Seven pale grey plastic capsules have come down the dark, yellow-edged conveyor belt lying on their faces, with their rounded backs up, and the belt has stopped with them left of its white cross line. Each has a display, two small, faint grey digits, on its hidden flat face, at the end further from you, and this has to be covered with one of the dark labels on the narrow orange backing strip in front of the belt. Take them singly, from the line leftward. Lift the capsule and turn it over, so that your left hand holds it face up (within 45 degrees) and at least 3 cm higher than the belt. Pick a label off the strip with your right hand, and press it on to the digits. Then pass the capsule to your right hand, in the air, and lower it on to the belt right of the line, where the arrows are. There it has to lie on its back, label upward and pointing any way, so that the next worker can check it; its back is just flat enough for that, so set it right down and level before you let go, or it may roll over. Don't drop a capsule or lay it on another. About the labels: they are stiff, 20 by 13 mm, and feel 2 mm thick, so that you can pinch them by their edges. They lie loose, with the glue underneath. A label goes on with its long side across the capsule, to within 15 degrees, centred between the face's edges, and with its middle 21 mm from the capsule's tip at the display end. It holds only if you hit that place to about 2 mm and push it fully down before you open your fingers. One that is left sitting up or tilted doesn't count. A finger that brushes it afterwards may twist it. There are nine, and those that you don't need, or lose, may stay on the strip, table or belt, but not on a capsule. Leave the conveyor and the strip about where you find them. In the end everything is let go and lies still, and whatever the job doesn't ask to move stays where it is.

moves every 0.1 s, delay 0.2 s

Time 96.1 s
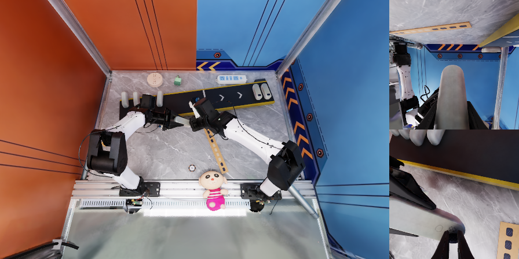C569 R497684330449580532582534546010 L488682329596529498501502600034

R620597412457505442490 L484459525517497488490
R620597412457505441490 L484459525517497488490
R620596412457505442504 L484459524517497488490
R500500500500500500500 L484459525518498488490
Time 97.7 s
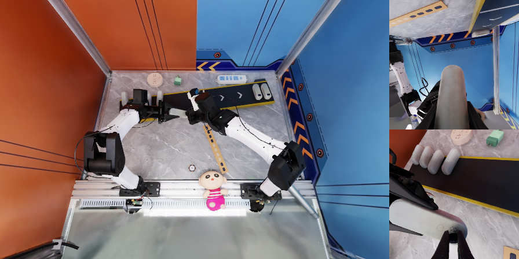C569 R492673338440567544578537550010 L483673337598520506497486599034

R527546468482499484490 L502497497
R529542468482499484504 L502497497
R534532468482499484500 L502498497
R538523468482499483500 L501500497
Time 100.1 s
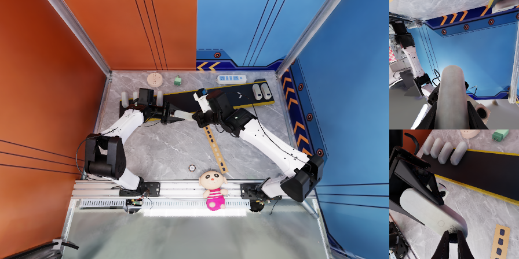C569 R500663328437569535573538556010 L490663329599507490511482598034

R636631383437512418490 L474533528497483514490
R636631383437512418490 L475533528497483514490
R636631383437512418504 L474533528497483514490
R637631383437512418500 L474533528497483514490
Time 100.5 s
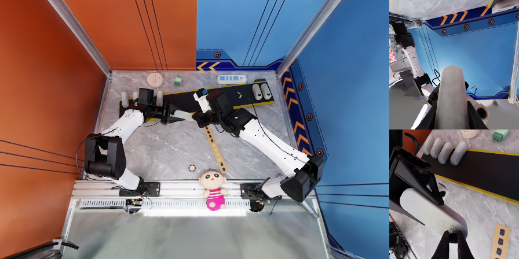C569 R500663328437569535573538556010 L490663329599507490511482598034

R636631383437512418500 L474533528497483514490
R500500500500500500490 L475533528497483514490
L474533528497483514490
R504503499499501498504 L475533528496483514490
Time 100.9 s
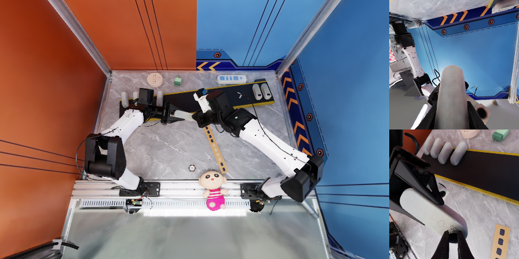C569 R500662329436569535573538557010 L490663329599506490511482598034

R512509494496502495500 L481537524494485514490
R517512490494502493500 L486540521493487514490
R517512489493502493490 L486541520492487515490
R517513489493502493490 L487541520492487515490
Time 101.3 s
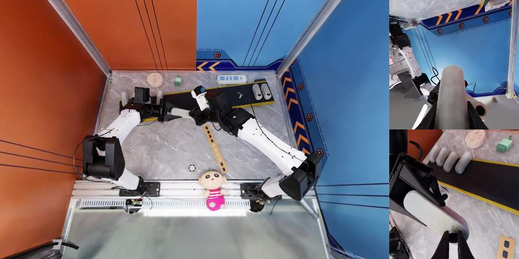C569 R497660331433564538571539559010 L487661331600505494507478597034

R517513489493502493504 L487541520492487515490
R518514489493502492500 L487542520492487515490
R518514489493502492500 L487542520492487515490
R517515490492503492490 L487542519492487515490
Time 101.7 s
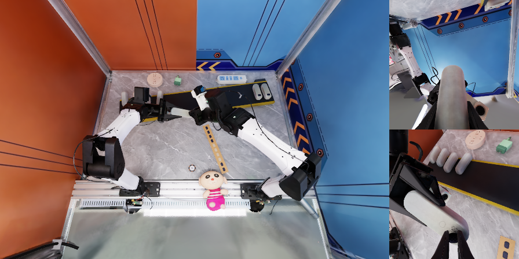C569 R497660331433564538570539559010 L487661331600505494507478597034

R517515490491503492490 L487542519492487515490
R514519494485506493504 L487542519492487515490
R512523498480508493500 L487542519492487515490
R509528503474512493500 L488542519492487515490
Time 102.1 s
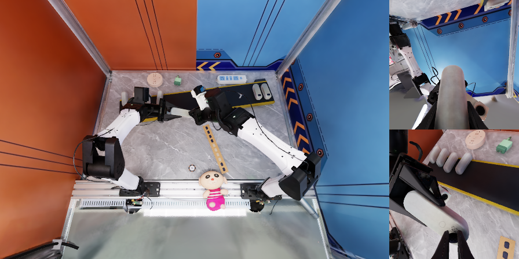C569 R496660332433565537571540557010 L486661332600506495506478597034

R509533506469515493490 L492541515492489514490
R509535506465516493490 L496537511492492512490
R509535506464517493504 L499531506493494510490
R509528504467516494500 L501522501495496508490
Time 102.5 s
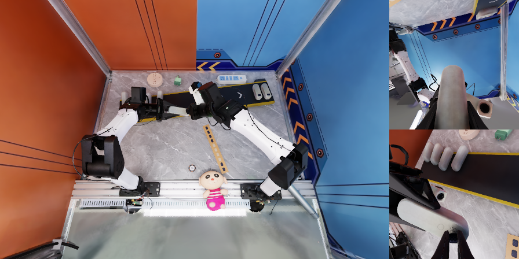C569 R493666337438573529576549542010 L483666336599511502500481598034

R509522502471515496500 L503513498496498505490
R511514499479512496500 L505505497498500502490
R511508498486509497500 L505500496
R511504497491506497500 L505497495
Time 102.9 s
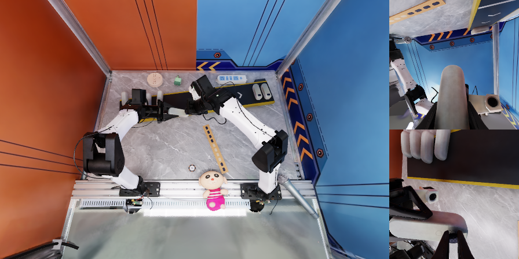C569 R491673340443581515582555518010 L482672337598519507496485599034

R511503498494504497500 L504496497
R510503500496503498500 L503496498
R509503501497503498500 L502496498
R508504500497503498500 L501495499
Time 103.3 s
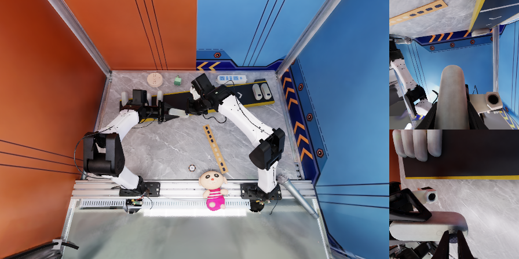C569 R492673339444582512583555513010 L482672337598520506496486599034

R505504499498502498500 L501495499
R503503498 L501494499
R502503498 L501494499502502498490
R501502499500500499490 L501494499
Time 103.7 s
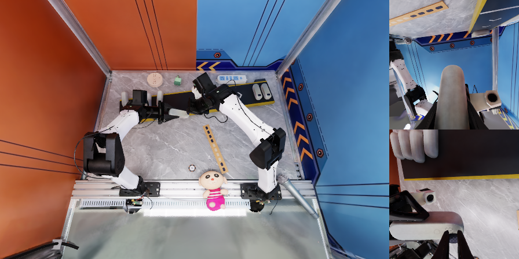C569 R494673339445583512584554509010 L482673337598520507496487599034

L501495499
R499500500501500500504 L500496500
L500497500
L500498501
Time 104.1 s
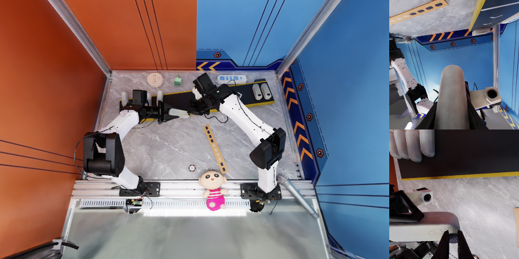C569 R495673339446583512584553509010 L482672336598518506497486599034

R499500500500499501490
hold
R499499501501499501504
R498499500
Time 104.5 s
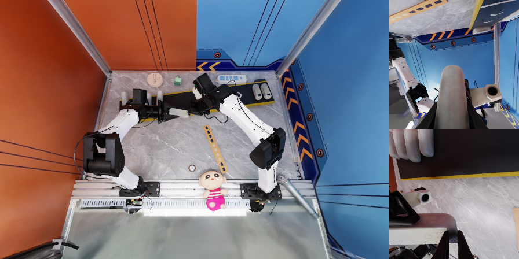C569 R495674339447584512585553509010 L482671336598518505498485599034

R498499500
R498498500500499501490
R499497500
R500495500500499501504
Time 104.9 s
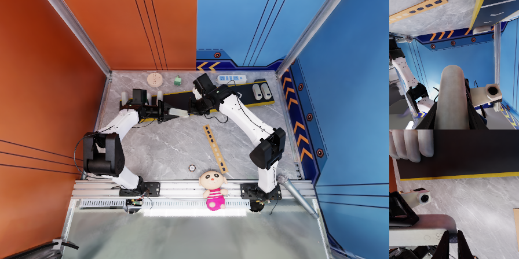C569 R495674339446584512584553509010 L482671336598518505498485599034

R502494499
R505489498
R508485498500500500490
R506484498
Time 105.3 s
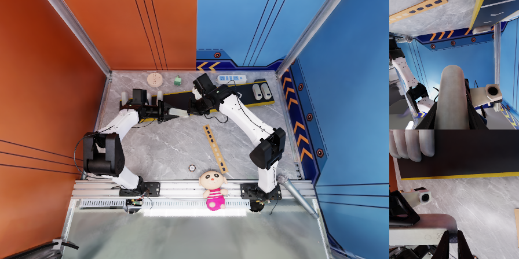C569 R494674339446583511584553509010 L482671336598518505498485599034

R503483498502500501504
R496484497503499501500
R491486496503498501500
R491485497503499501490
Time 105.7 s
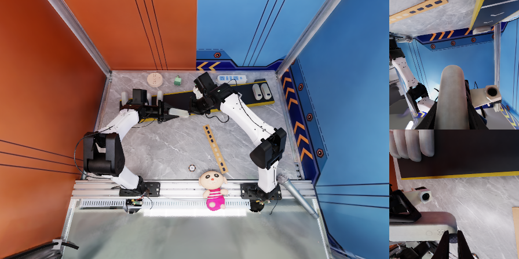C569 R495673339446584511584553509010 L482671336598518505498485599034

R491486497503499501490
R495491497502499500504
R498495498
R499495499
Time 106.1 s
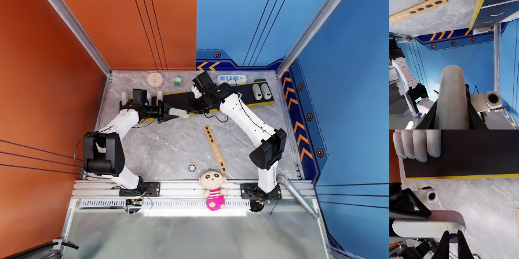C569 R493670339445582512583554511010 L482671336598518505498485599034

R499495499501500499490
R499495499
R500496499500500499504
hold
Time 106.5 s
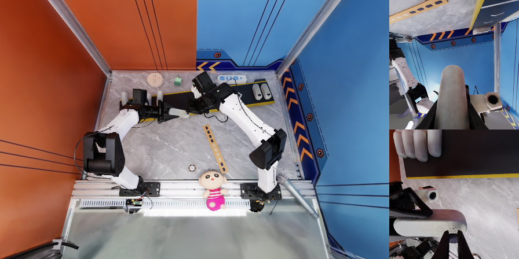C569 R493669339444582513583554512010 L482671336598518505498485599034

R501502499
R500504500499500499490
R500504500
R499503501500500500504
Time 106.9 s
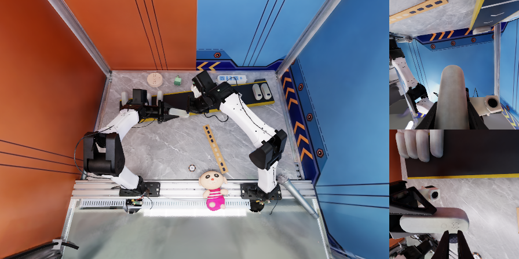C569 R493668338445583513584554512010 L482671336598518505498485599034

R499501500
hold
R500500500500500500490
R499501500
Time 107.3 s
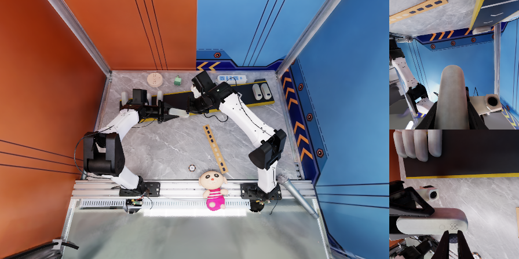C569 R493669338445583512584553512010 L482671336598518505498485599034

R499503500500500500504
R498504500
R498505500
R498505500500501500490
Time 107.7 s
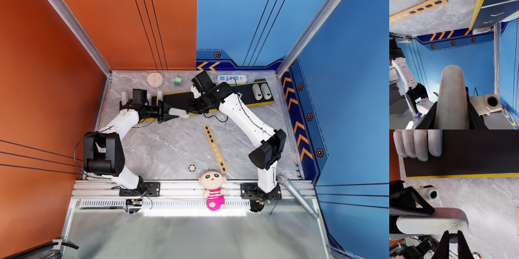C569 R493669338445583512584553512010 L482671336598518505498485599034

R499505500
R500505500500501500504
R500503501
R500502501
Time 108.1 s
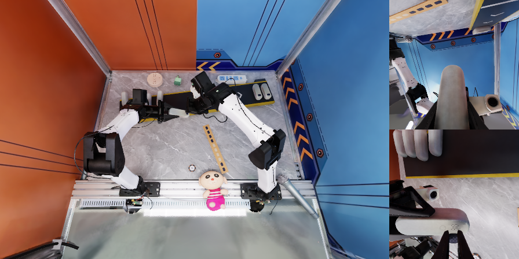C569 R492670338446583512584553512010 L482671336598518505498485599034

R500500501500501501490
hold
R501499500500500501504
R501497500
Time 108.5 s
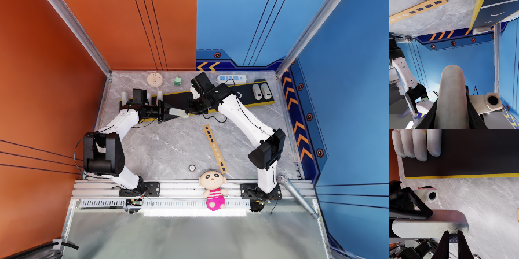C569 R492671338446583513584553512010 L482671336598518505498485599034

R501496500
R501497500500500500490
R502498500
R500500501500500500504
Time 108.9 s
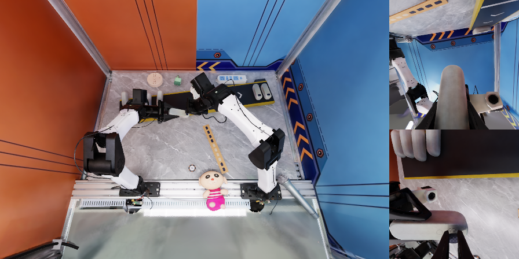C569 R492671338446583513584553512010 L482671336598518505498485599034

R499503501
R496507501
R494511502500500500490
R493513502 L500499500
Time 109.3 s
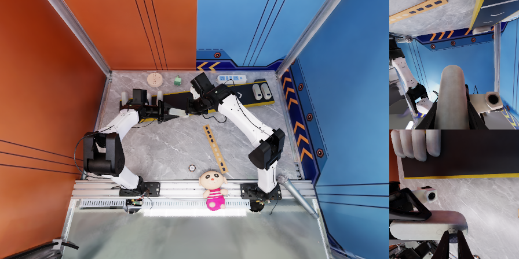C569 R492672339445583513584553512010 L482671336598518505498485599034

R492513502500500500504 L501499499
R493512502 L502496499
R494512502 L504494498
R495511501499500499490 L503494498
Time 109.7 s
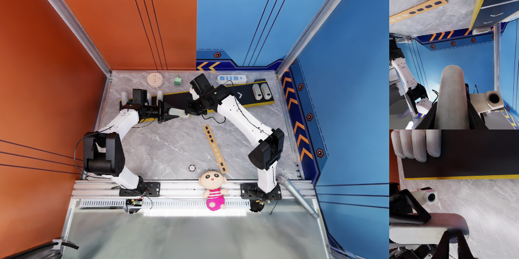C569 R491673339445582513583554512010 L482671337598518505497485599034

R495510501 L503495497
R496507499499499499504 L502496497
R497505498 L501497497
R498502497 L501499497
